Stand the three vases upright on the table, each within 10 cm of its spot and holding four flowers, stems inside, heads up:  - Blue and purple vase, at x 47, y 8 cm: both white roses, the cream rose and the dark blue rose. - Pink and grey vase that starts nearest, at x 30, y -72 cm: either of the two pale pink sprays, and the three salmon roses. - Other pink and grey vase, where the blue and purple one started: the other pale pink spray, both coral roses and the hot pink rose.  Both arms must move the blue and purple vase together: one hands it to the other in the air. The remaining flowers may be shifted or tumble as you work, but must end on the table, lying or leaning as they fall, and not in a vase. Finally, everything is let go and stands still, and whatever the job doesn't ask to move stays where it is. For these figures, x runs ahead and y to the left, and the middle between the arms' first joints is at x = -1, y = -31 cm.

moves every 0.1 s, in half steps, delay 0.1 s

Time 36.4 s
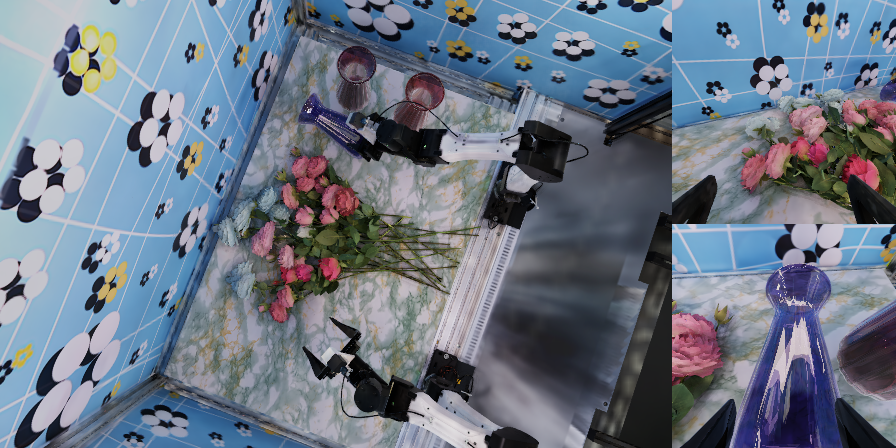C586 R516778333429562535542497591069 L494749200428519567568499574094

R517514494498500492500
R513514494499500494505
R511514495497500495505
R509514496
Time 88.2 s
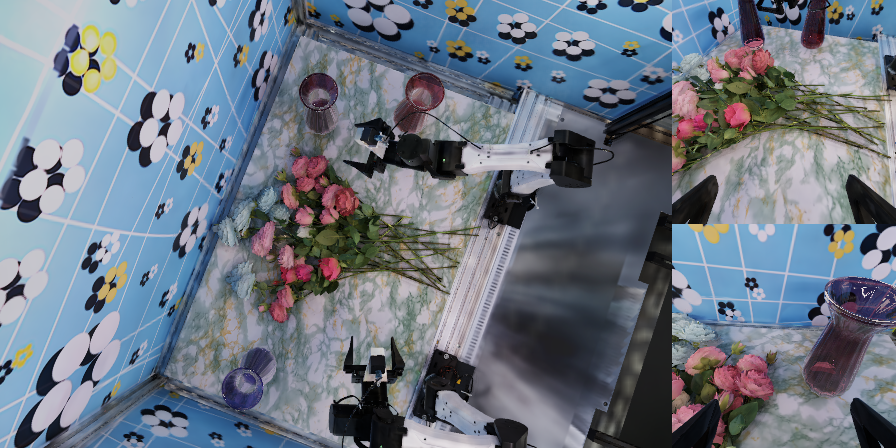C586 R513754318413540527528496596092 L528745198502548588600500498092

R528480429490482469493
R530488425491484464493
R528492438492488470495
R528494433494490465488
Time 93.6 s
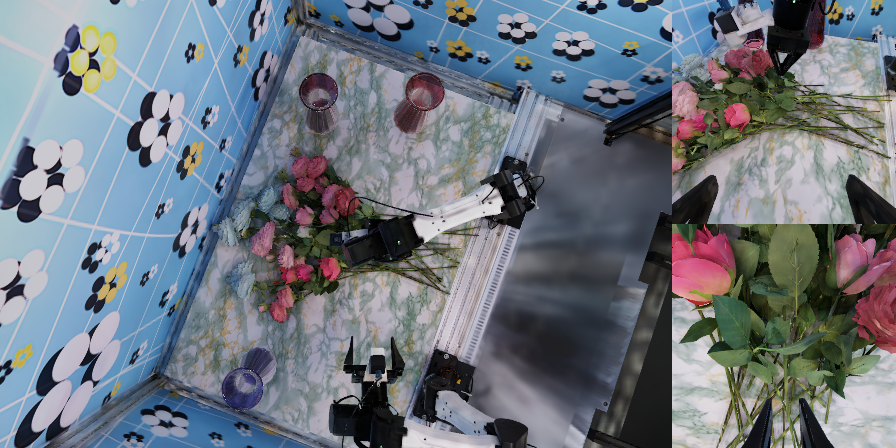C586 R526770258483599500499499600018 L528745198502548588600500498092

R477556498499498507500
R471552496498498510500
R469542495497498512500
R470542497498498510500
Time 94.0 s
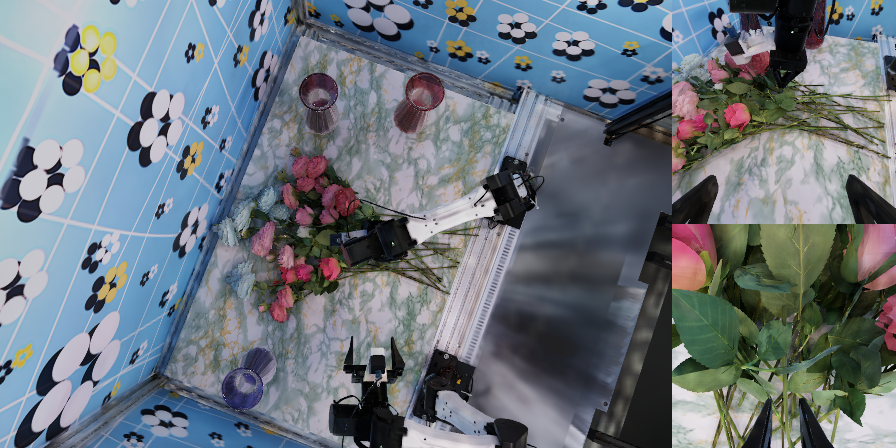C586 R526780258485599501499499600018 L528745198502548588600500498092

R474530497499500507500
R475528499499500507500
R479534502
R484536503
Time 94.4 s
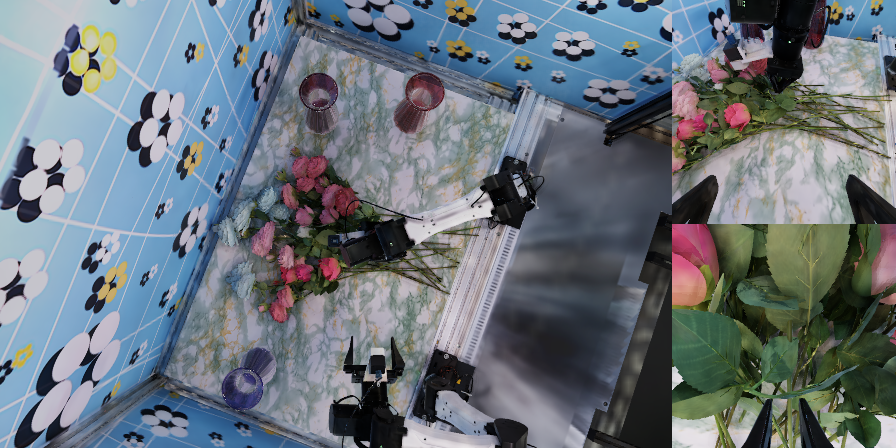C586 R524783257481598500498500600018 L528745198502548588600500498092

R484534503
R484536503
R487542504
R489542505
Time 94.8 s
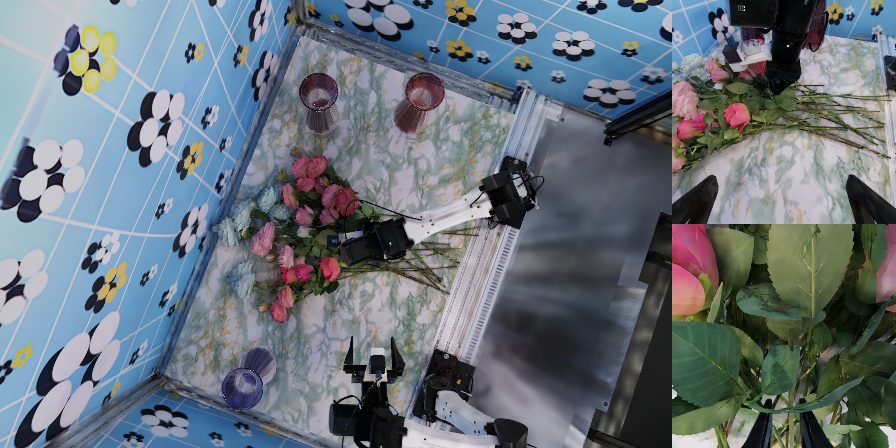C586 R523784257479598499499501600018 L528745198502548588600500498092

R489542505
R489540505
R491536504
R493534503
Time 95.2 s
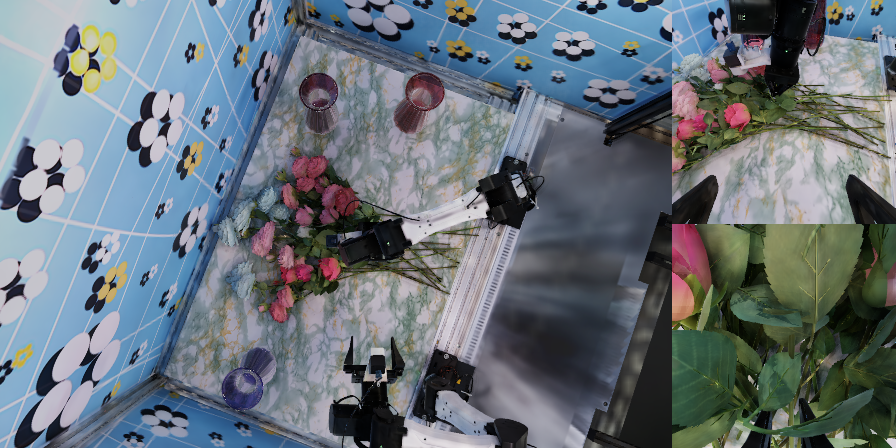C586 R522786257479598499499501600018 L528745198502548588600500498092

R493530503
R494528505
R494528505
R495530504
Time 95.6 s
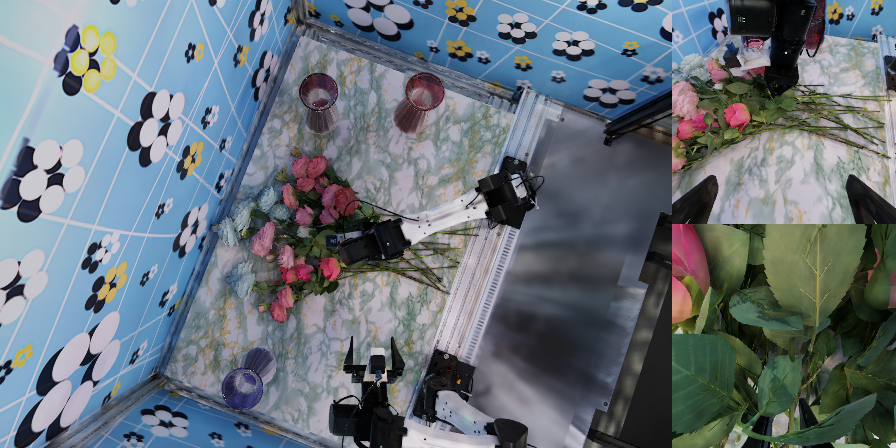C586 R522787257479598499499501600018 L528745198502548588600500498092

R495526504
R497514504
R496502502
R498498501
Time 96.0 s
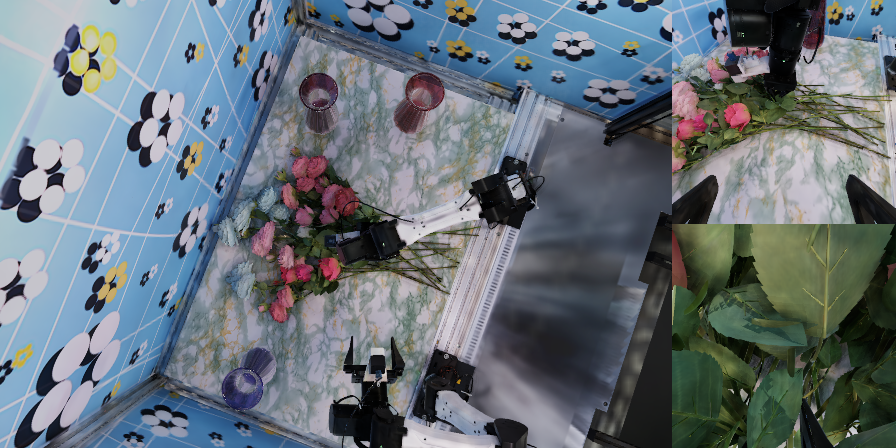C586 R521791257481598500498500600018 L528745198502548588600500498092

R498496501
hold
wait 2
R501498502500500500482
R501498502500500500482
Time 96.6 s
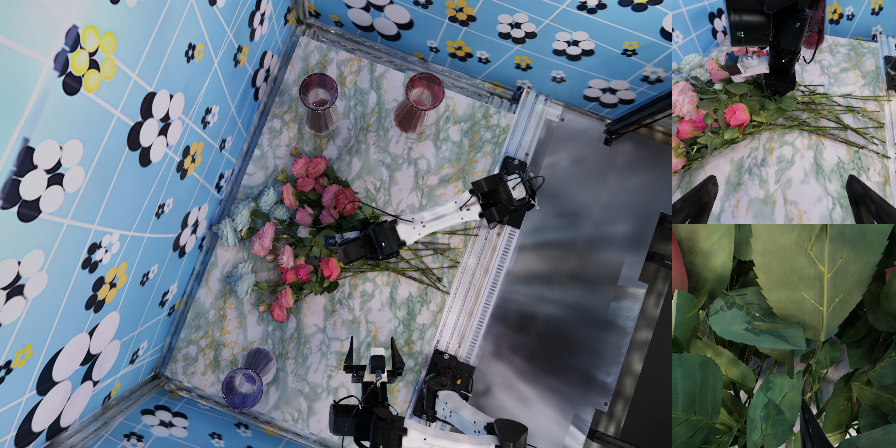C586 R521791257481598500498500600012 L528745198502548588600500498092

R500498500500500500495
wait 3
R500486500
R500474500500500504499
R501450502500500509499
R501428502500500513499
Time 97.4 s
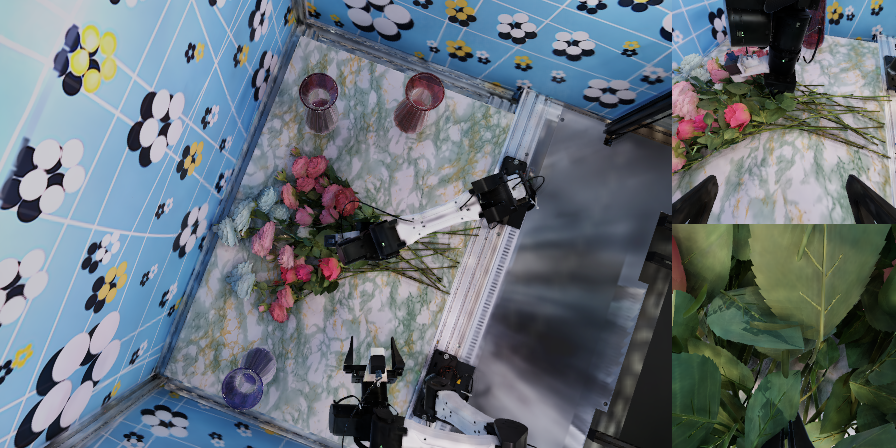C586 R521791258481598500498499600002 L528745198502548588600500498092

R501398502500500522499
R499372503498500532499
R498354505498500541499
R503352507499500547499
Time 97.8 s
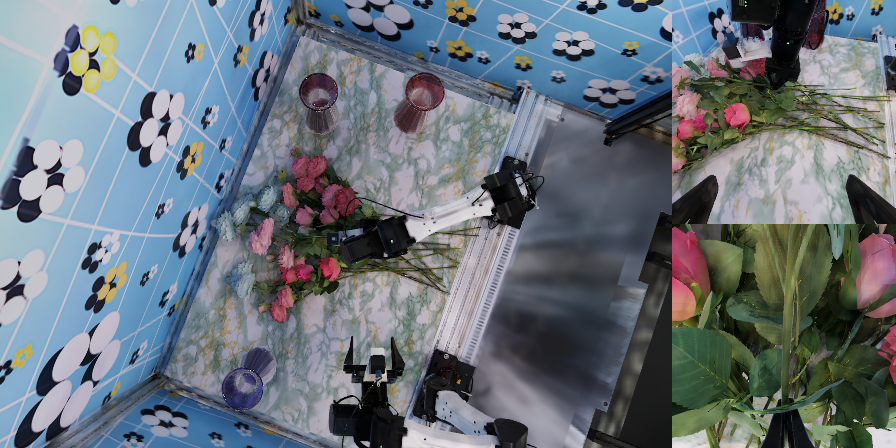C586 R522783259476597501499499600002 L528745198502548588600500498092

R508358507499500549499
R507360505500498551499
R506356508499498554499
R505352511498498556499
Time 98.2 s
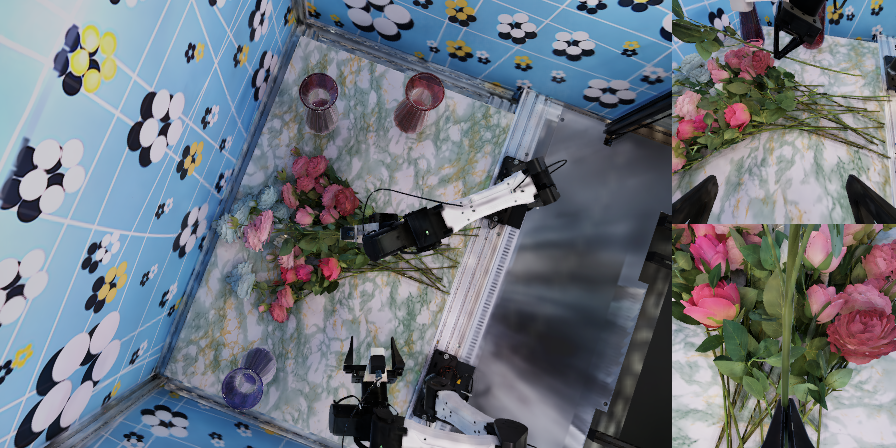C586 R524761261455589501499498600002 L528745198502548588600500498092

R503364512499500552499
R502378508499500547499
R495418503499500534499
R494452496500500522499
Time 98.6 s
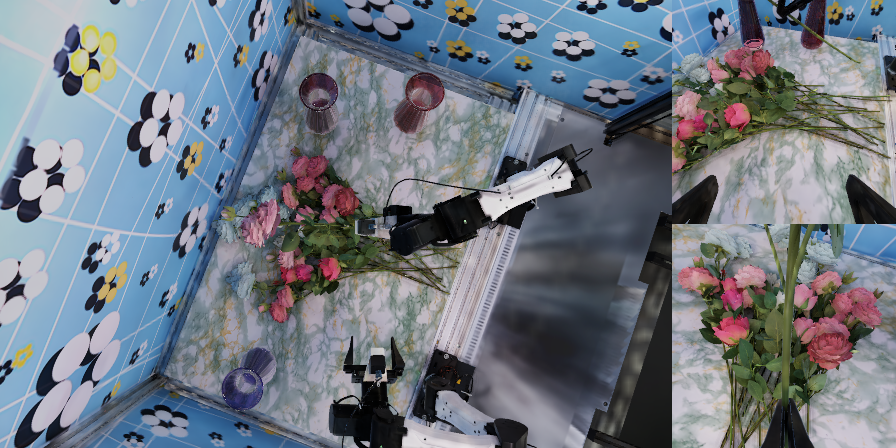C586 R525744264438579501499498600002 L528745198502548588600500498092

R492472493499500516499
R494478492497498512499
R493476490497498512499
R493472490495498513499
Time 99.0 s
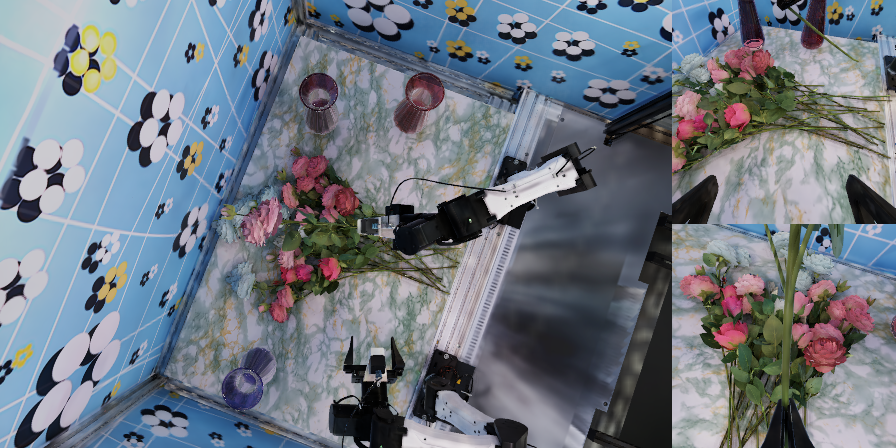C586 R525742265435576502499497600002 L528745198502548588600500498092

R494474492495500513499
R497478495495500509499
R499486498
R500494500
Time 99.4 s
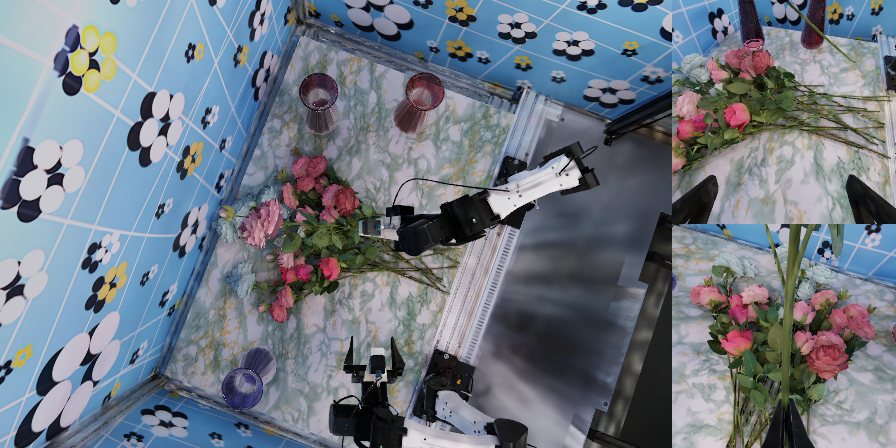C586 R525739263431572500499498600002 L528745198502548588600500498092

hold
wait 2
R505484515503506505499
R510468529505514511499
R516444552508524521499
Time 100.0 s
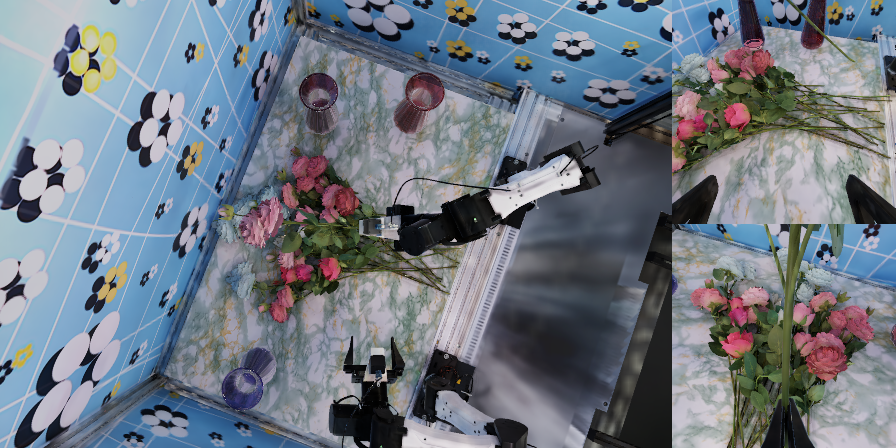C586 R525738264430571501500498600002 L528745198502548588600500498092

R523428571511532528499
R527422583513538531499
R524420586514542533499
R522422587516544532499
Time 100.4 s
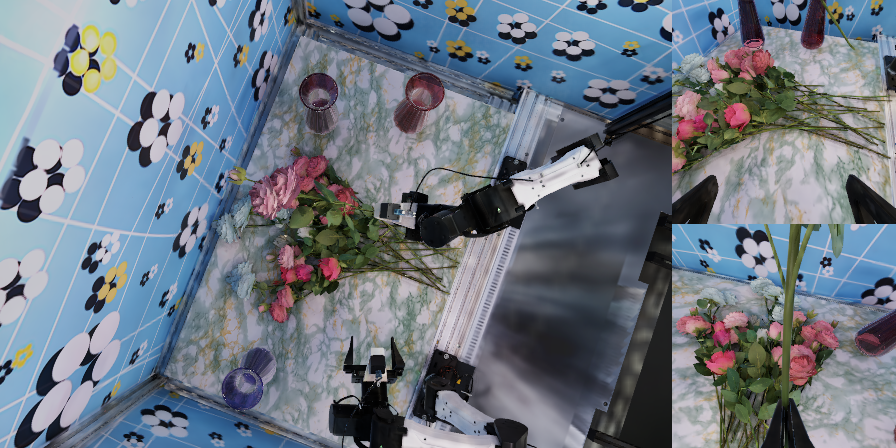C586 R528727272422562512511494599002 L528745198502548588600500498092

R521426590516546532499
R522426591516546532499
R525422592516546532499
R525418592515546535499
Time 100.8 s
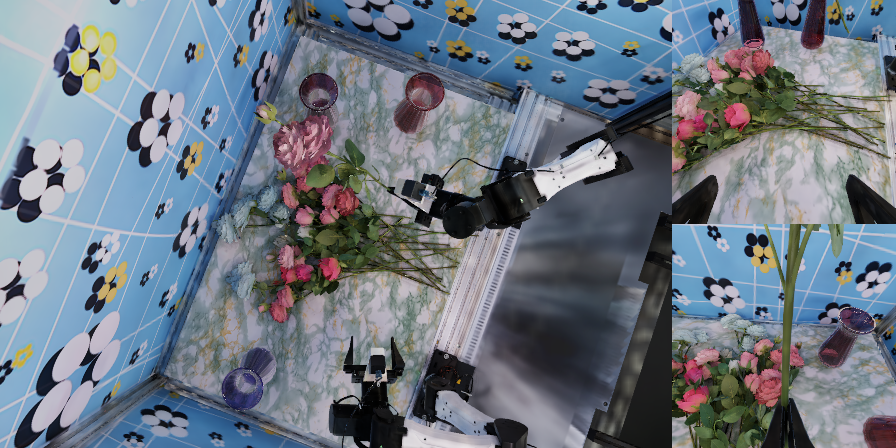C586 R532712285417544534533491594002 L528745198502548588600500498092

R526416594517546534499
R526416594517546534499
R525418592518546532499
R526418590518546532499
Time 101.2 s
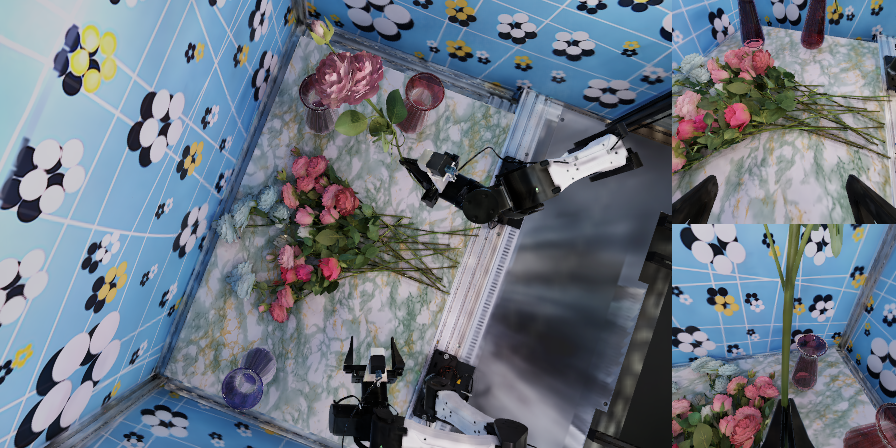C586 R537698299419525554554495584002 L528745198502548588600500498092

R525418588518544532499
R526418585518544532499
R528414584518542532499
R529426584516536528499
